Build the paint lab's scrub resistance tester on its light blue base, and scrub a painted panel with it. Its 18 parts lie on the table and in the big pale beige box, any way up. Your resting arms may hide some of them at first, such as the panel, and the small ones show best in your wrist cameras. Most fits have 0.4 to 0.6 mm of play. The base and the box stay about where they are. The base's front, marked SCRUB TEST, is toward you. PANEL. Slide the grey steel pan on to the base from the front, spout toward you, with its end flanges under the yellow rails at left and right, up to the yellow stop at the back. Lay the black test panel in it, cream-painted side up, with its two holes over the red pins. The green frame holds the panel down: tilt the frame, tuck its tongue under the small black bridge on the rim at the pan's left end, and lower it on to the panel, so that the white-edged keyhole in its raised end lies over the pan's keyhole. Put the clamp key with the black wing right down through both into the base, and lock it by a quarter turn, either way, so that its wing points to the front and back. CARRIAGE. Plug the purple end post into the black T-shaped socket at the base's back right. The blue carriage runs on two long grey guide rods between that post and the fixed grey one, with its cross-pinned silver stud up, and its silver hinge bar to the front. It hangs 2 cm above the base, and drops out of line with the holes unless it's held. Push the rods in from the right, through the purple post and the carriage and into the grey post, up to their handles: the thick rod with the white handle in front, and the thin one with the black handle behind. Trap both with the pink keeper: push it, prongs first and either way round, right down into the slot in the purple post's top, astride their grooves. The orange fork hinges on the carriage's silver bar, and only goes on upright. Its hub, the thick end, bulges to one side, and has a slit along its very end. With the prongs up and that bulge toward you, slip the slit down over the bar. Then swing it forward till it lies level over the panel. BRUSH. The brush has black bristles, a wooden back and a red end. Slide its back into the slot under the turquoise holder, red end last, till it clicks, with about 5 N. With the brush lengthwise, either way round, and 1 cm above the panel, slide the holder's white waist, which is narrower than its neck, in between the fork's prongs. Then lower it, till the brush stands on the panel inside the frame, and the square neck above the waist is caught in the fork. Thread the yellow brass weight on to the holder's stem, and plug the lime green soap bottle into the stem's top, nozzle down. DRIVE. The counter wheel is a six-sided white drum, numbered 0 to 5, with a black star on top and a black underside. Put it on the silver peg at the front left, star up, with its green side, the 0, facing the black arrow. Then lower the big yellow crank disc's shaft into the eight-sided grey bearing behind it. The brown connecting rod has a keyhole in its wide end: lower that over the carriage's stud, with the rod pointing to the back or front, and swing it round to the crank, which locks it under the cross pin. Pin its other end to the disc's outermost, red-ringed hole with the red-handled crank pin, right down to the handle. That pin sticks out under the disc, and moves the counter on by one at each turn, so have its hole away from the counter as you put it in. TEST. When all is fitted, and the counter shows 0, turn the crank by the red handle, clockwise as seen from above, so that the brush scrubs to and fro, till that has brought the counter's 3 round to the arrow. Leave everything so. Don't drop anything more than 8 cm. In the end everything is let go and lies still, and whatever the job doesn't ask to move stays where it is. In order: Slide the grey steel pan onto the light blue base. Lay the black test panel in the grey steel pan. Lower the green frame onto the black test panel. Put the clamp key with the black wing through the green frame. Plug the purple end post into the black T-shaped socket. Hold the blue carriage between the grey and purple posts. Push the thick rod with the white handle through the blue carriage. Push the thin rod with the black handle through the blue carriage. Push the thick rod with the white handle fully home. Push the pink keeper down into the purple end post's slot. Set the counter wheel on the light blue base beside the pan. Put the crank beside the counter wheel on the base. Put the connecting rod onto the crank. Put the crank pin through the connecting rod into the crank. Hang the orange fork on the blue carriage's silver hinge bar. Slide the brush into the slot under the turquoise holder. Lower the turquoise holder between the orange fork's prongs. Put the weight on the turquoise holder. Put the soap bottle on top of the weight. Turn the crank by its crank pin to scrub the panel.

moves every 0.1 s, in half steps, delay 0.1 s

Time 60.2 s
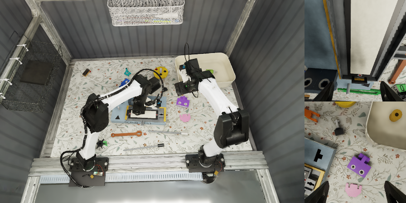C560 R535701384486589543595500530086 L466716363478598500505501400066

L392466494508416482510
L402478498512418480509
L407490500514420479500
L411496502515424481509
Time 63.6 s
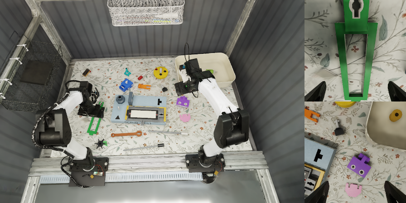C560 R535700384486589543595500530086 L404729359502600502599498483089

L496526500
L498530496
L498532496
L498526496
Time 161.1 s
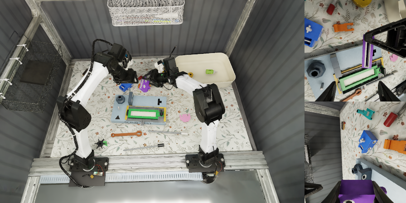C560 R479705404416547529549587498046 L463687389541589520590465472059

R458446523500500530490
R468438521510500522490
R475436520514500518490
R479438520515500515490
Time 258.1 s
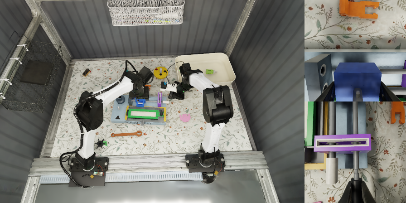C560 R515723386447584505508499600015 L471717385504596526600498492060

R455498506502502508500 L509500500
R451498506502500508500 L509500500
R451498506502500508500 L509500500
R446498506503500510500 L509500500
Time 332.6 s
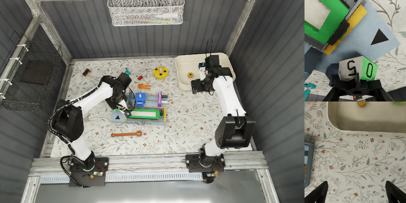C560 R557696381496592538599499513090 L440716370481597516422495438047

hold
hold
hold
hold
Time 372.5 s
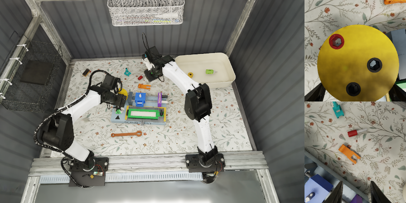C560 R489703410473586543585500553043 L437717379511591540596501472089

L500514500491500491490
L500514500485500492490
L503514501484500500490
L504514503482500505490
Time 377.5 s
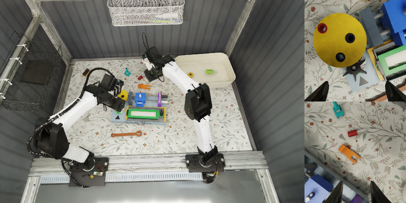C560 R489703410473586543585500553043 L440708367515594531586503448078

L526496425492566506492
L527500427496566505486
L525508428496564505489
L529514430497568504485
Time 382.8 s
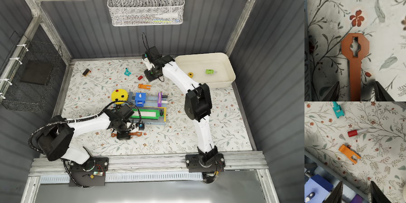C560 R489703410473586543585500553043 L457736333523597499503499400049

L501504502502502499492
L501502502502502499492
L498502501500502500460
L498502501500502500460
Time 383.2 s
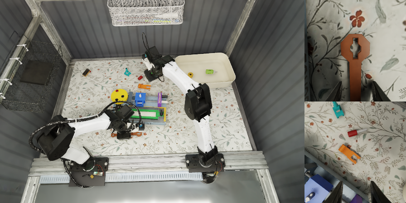C560 R489703410473586543585500553043 L457737333524597500503499400032

L497502499500502500478
L497502499500502500487
L497502499501502502487
L496502497501502502487
hold
hold
L500500500500500500490
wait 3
R520494499500504500500 L500488500
R542490498497506499500 L497476499
R574482490496510497500 L494450485497488504490
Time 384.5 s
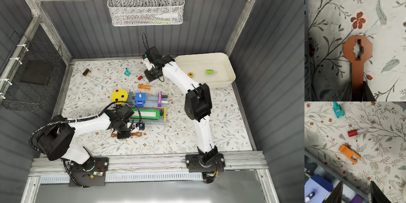C560 R489703409474587542585500553043 L457737333524597500503499400014

R604474487496514497500 L491424471495476507490
R619470477495516496500 L502400461498454508490
R618472471494516497500 L509392452500436509490
R593480471494512497500 L512400480499412512490
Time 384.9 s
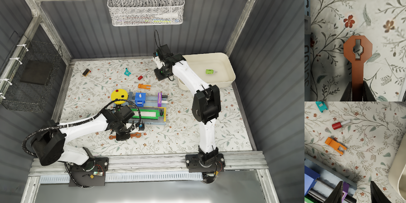C560 R506699408479588544590499545043 L458728328522598500511497401014

R573492470494508497500 L511408517498394513490
R546500476494504497500 L513416559501386511490
R532506479494500497500 L515424578505386509490
R516504487 L512432582506390506490
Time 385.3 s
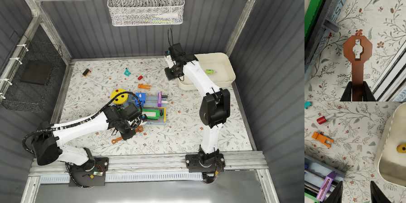C560 R519696405483588544593499538043 L463715329517598507551497414014

R508504489 L511432585509392504490
R502504490 L518432590512400498490
R502504492 L524432596515408494490
R502502492 L524446621516418492490
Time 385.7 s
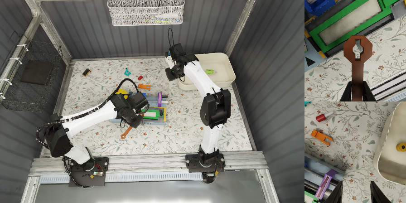C560 R519696404484589543592498538043 L468706341511598515585499447014

R501502493 L523458642518426491490
R501502493 L512488654516438492490
R500502496 L507508653515448494490
L496520604511464499490
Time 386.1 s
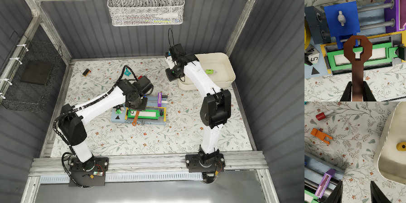C560 R519697404484589542592498539043 L471705364507597523598497481014

L496520556509478500490
L496506522509488500490
L495500512507492501490
L495494512507494501490
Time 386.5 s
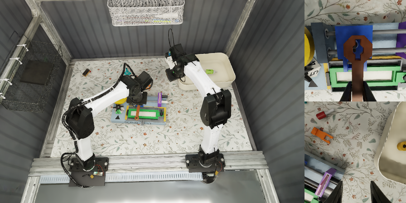C560 R519697403483589542592499540043 L471709370505597524599498488014

L497490511507494501490
L497488511507494501490
L497488511507494501490
L497488511507494501490
L497488511507494501490
L496488509507494501490
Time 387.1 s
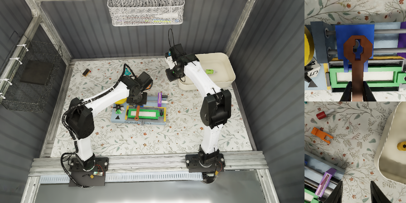C560 R519697403483589542592499540043 L470710370504597524599498489014

L498488508506496499490
L498490505
L500490504
L501490502
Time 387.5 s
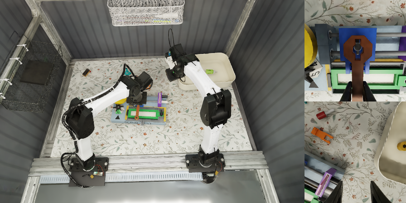C560 R519697403483589542592499540043 L470710371503597526600499491014

L500490500
L502492499
L500492500
L500494500
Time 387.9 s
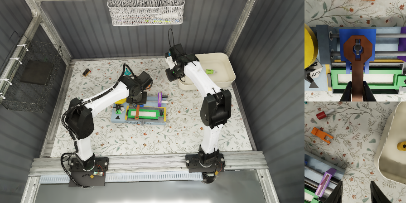C560 R519697403483589542592499540043 L470709371504596527600499491014

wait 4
L502508499496500502490
L502514499494500501490
L503518501494498501490
L504518500494500501490
L506516499494500501490
L506516499494500501490
L506518499494500501490
L506516499
L506516499
L506516499
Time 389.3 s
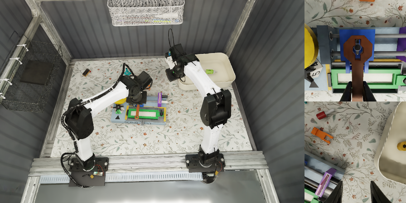C560 R519697403483589542592499540043 L470709371504596527600498491014

L504512498
L501506497
hold
hold
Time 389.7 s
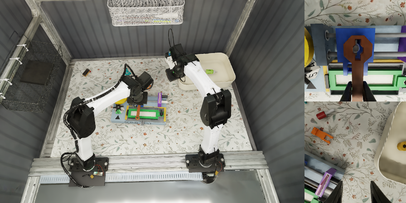C560 R519697403483589542592499540043 L471711371504597524600499491014

hold
L496500500
L494500501501498502490
L494500501
L494500501
L494500501
L494500501
L494500501
L494500501
L494500501
L495500503
L494500501
L496500500
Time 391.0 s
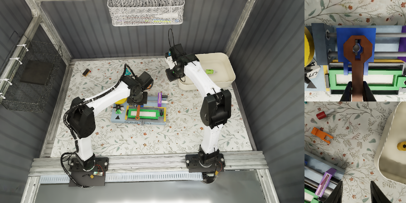C560 R519697403483589542592499540043 L470711371503597524600499491014

hold
hold
hold
L499506498
L499512498
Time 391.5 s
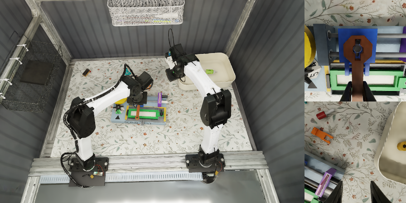C560 R519697403483589542592499540043 L470711371502597524600500492014

L500510500
L501512502
L500514500
L500510500
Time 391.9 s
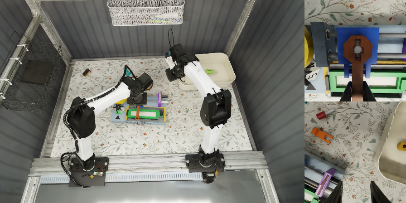C560 R519697403483589542592499540043 L470713371502597525600500492014

L500512500
L500514500
L500512500
L500512500501500497490
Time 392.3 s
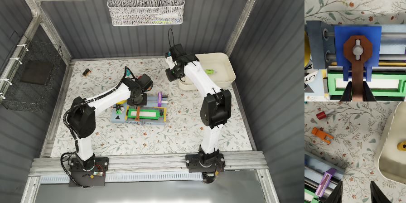C560 R519697403483589542592499540043 L470715371503597525600500492014

L500514500
L500512500
L501512497
L500500500500500500490
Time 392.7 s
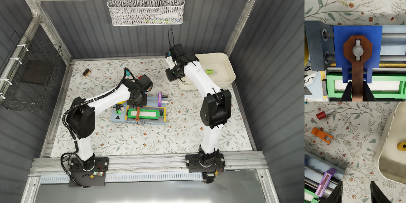C560 R519697403483589542592499540043 L470715371503596526600499492014

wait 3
L496498500496512500490
L489494501490522498490
L483494502489536501490
L479496502491546500490
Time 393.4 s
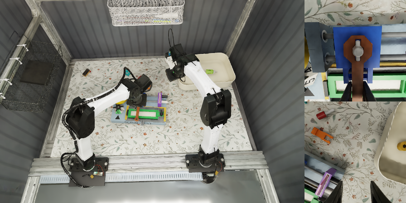C560 R519697403483589542592499540043 L469715371505597524599498485014

L478496505494552501490
L476498506498556501490
L477500508500556500490
L478500510500558500490
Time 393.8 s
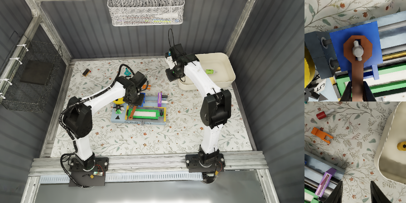C560 R519697403483589542592499540043 L466715372510598520594498465014

L482500512500558500490
L484500513500560500490
L485500515502560499490
L486500516502560499490
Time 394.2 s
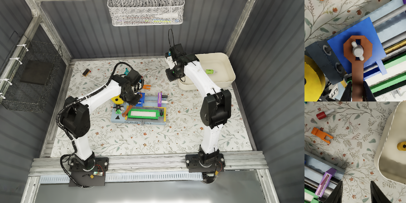C560 R519697403483589542592499540043 L463715374514598516582497443014

L487500518502560499490
L490500519502558499490
L493500522502560499490
L499500523501560497490
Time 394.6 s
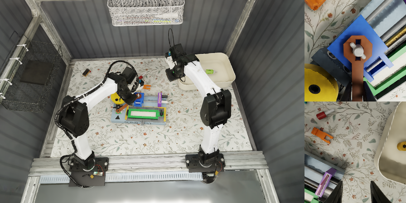C560 R519697403483589542592499540043 L459715376517598513565499424014

L503502523501562497490
L504502525500562496490
L507502526500562496490
L508502528500562496490
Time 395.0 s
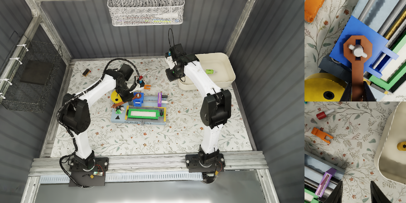C560 R519697403483589542592499540043 L457714379519598508543499410014

L510502527500560496490
L510504527500562496490
L512504527500562496490
L513504529503564496490
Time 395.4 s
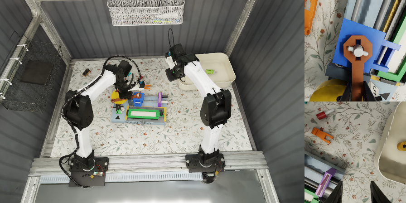C560 R519697403483589542592499540043 L457714382520598500519497402014

L514504522503550496490
L516504521504546495490
L518504522503546494490
L518504522502542495490
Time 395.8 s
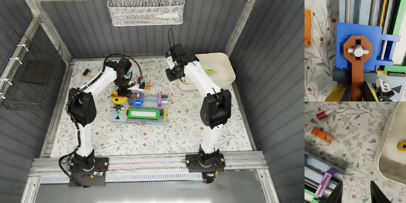C560 R519696403483589542592499540043 L457714385519598496498497400014

L519504524502544495490
L520504525503546494490
L521504523503544494490
L521504518503534494490
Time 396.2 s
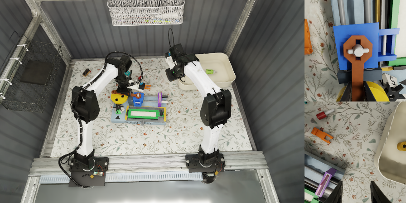C560 R519696403483589542592499540043 L457714387518598492481495402014

L521504514503522494490
L519504510502514492490
L518504508502510492490
L518504508502508492490
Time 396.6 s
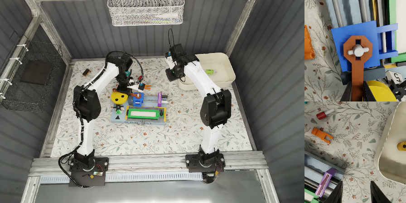C560 R519696403483589542592499540043 L457714388517598491472496404014

L518504508501508493490
L517504507501506493490
L516504505501504493490
L514504504
